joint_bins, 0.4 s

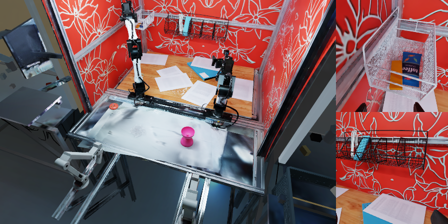R joints 3 53 20 46 -24 5, 318 -221 296, 88 44 19, 44 -90 0, 95. L joints 34 91 116 -44 15 5, 398 511 466, 91 28 -30, 30 -95 2, 49. Camera -1101 -305 1031, 68 24 -69, 33 -95 0

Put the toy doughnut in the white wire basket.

128 128 128 128 128 128 255 175 80 90 97 128 125 162
